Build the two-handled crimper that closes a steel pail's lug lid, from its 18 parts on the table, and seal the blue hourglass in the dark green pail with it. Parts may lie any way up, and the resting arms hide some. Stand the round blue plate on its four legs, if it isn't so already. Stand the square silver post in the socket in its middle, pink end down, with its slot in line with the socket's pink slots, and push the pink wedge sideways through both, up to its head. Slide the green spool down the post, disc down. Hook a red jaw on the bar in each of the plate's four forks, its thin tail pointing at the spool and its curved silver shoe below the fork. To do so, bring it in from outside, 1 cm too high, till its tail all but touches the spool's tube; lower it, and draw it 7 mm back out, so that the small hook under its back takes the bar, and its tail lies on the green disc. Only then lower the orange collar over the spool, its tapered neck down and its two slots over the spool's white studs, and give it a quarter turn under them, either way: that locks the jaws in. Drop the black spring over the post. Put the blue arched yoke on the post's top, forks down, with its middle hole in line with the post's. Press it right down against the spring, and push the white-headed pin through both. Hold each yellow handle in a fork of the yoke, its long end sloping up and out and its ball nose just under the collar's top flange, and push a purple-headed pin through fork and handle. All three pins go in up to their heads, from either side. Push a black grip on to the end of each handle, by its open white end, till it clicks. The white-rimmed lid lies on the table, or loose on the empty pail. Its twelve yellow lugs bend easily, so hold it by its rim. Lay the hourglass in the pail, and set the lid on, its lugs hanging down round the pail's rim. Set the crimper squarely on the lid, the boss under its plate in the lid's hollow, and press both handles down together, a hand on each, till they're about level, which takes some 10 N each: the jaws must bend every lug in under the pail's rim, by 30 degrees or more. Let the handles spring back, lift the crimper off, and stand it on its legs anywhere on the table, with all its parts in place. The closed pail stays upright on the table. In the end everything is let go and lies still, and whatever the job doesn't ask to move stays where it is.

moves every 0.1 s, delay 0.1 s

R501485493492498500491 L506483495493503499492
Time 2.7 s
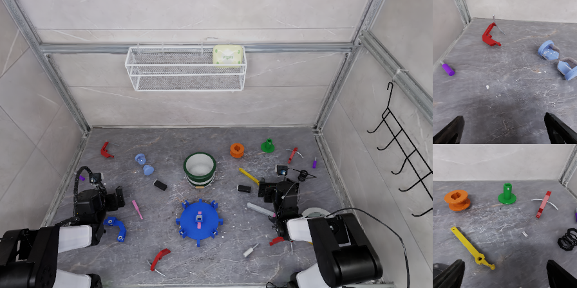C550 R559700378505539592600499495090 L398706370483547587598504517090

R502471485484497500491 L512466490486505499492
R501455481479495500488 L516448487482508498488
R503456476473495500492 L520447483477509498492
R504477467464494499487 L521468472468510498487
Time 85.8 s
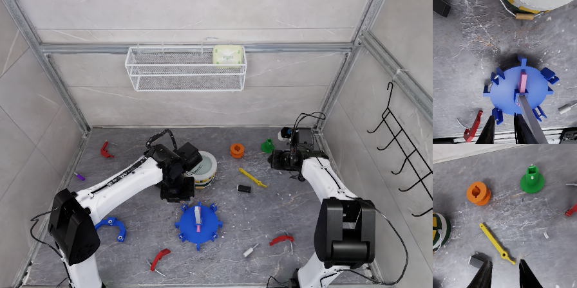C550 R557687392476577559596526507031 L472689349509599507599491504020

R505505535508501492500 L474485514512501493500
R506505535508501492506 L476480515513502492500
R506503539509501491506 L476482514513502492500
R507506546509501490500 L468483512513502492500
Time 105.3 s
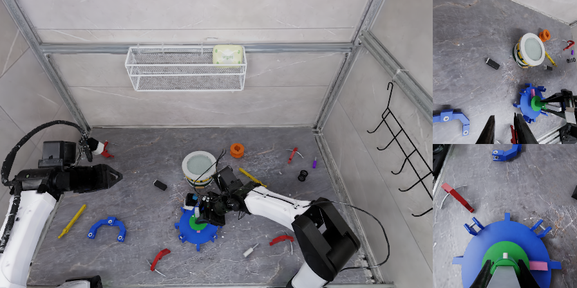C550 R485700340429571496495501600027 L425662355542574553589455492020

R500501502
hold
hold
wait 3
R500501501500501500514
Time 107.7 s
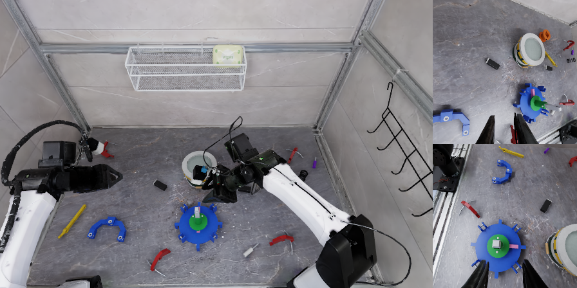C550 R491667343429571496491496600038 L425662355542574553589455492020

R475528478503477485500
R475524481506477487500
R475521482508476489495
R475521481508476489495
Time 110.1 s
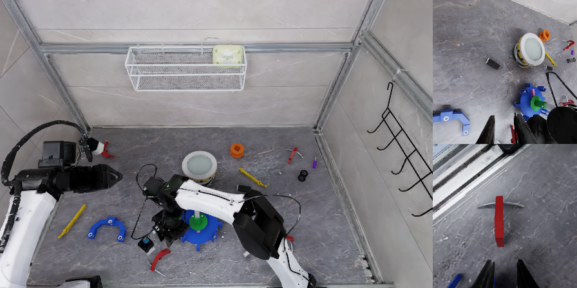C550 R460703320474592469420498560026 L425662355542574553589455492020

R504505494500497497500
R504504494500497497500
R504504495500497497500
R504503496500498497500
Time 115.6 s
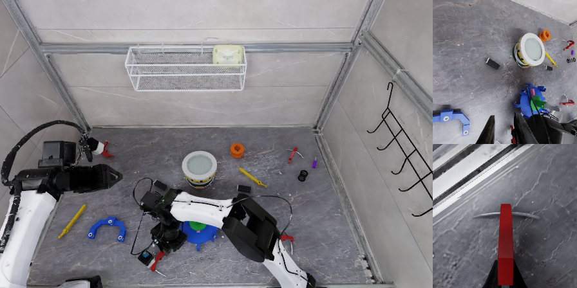C550 R459714315479593469417500556010 L425662355542574553589455492020

R500498500
R500498500
hold
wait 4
R499498501
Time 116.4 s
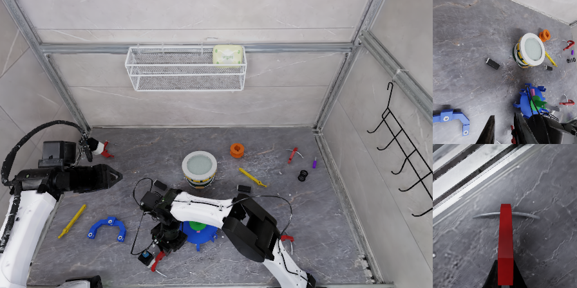C550 R459714315479593469417500556010 L425662355542574553589455492020

R498499501
R498499501
R498499501
hold
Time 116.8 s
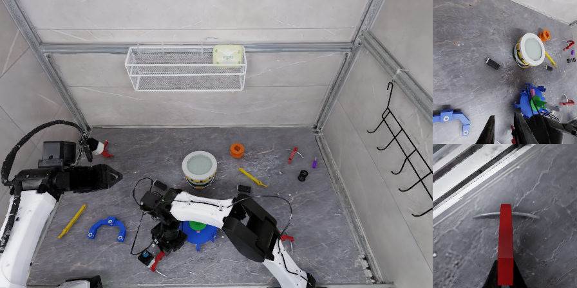C550 R459714315479593469417501556010 L425662355542574553589455492020

hold
R499484501500500501490
R499468502
R501448502502501500490
R505435500503501499490
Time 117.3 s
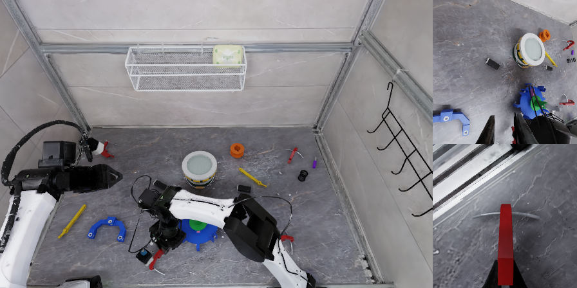C550 R458709316478593469417499556010 L425662355542574553589455492020

R514445501509503493490
R522463502513505488490
R528488502517506482490
R528502504519507480490
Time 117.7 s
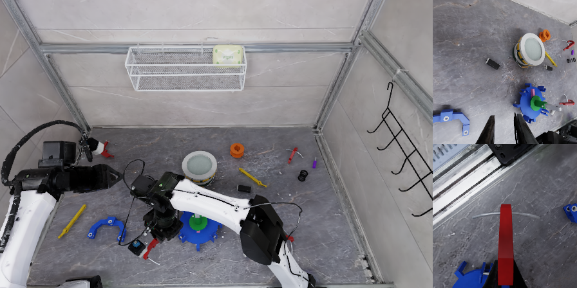C550 R458691318478595479419494558010 L425662355542574553589455492020

R526505508522508481490
R524503513524509483490
R523501514525509484490
R524502515525509484490
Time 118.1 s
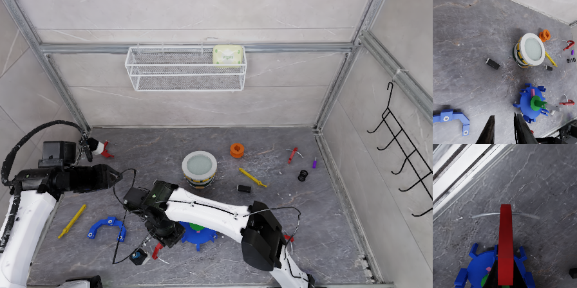C550 R464692318494600500422495562010 L425662355542574553589455492020

R525503514525509483490
R526503515525509483490
R526505515524509482490
R525509515524508481490
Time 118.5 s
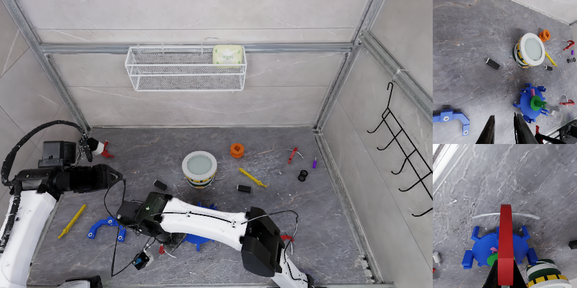C550 R468691321507597522425490566010 L425662355542574553589455492020

R520516513517506481490
R514523511511504481490
R509524509505502484490
R506519508503501487490
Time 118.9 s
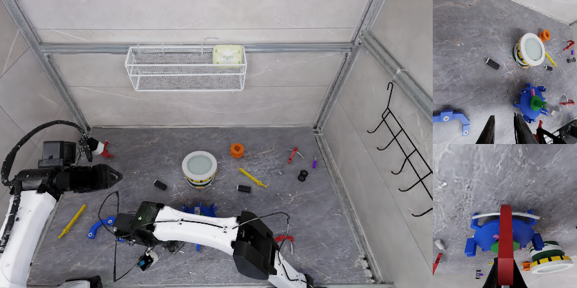C550 R471694323521591535428490569010 L425662355542574553589455492020

R505514506502500489490
R505514505502500489490
R506516505501500488490
R507517504501500488490
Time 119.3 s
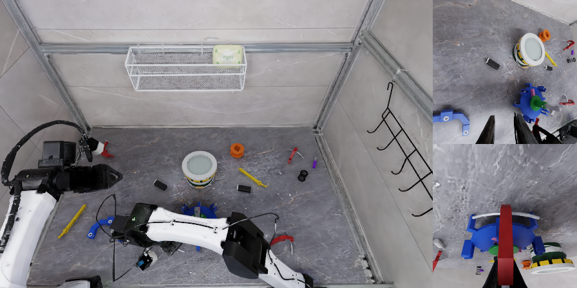C550 R471696324525590536428493569010 L425662355542574553589455492020

R508515504501500489490
R509511503501500491490
R508509503501500493490
R507508503502500493490
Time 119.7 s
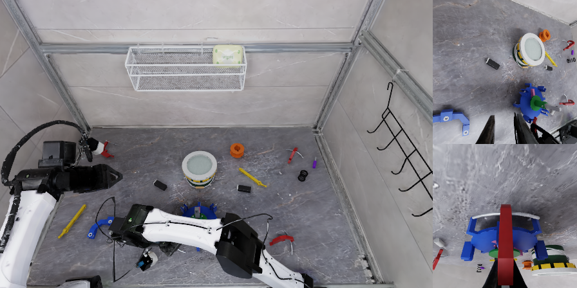C550 R471699325530589535428497569010 L425662355542574553589455492020

R507508503502500494490
R507508503502500494490
R506508503501500494490
R505507501500499495490
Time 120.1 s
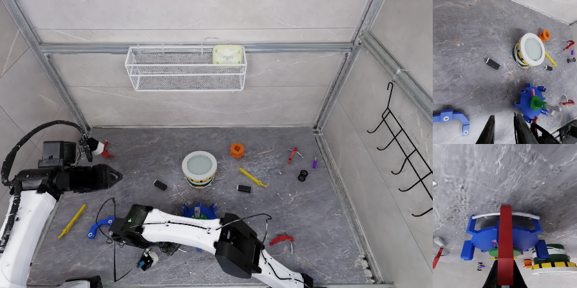C550 R471699325532588536428498569010 L425662355542574553589455492020

R504504501500499497490
hold
hold
hold
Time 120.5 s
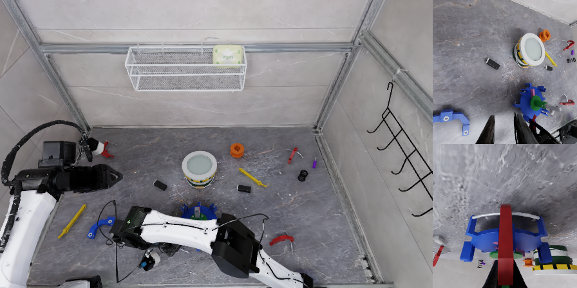C550 R472701325535586536428500569010 L425662355542574553589455492020

hold
hold
R499498499
R499497500
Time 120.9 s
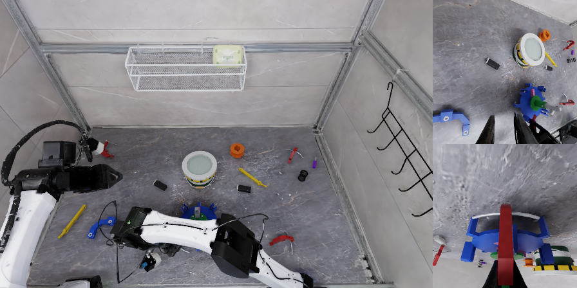C550 R473702325536586536428501569010 L425662355542574553589455492020

R499497500
R499497500
R498497499
R500497502
R501497505
R502497508
R502497508501501502490
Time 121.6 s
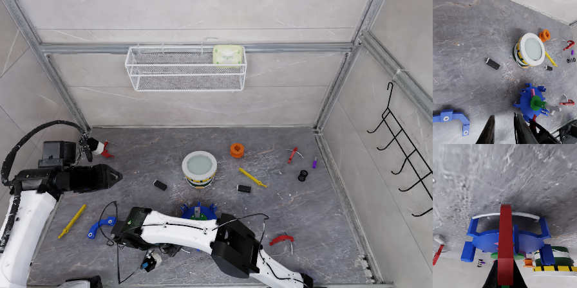C550 R473702325536586536427501568010 L425662355542574553589455492020

R502497507
R501497505
R499497504
R499497503
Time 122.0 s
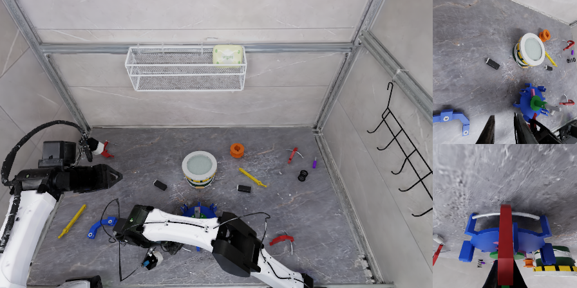C550 R474702326536586536427501569010 L425662355542574553589455492020

R499497503
R499497503
R499497503
R500497502
R500498502
hold
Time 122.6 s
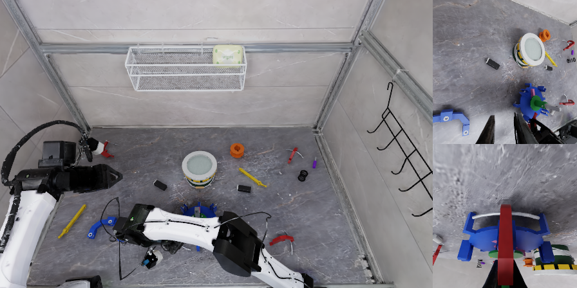C550 R474701327535586537428500569010 L425662355542574553589455492020

hold
hold
hold
R499501498
R498502497
R499502499
R501502500
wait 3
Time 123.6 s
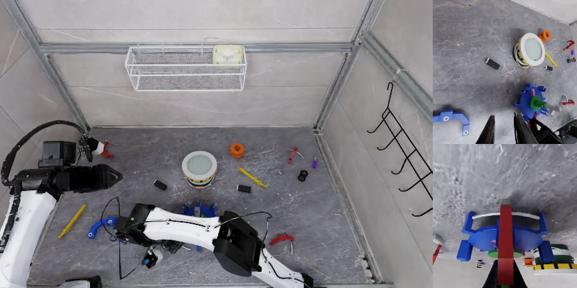C550 R474701327534586537428499569010 L425662355542574553589455492020

hold
hold
R504500504
R506500507
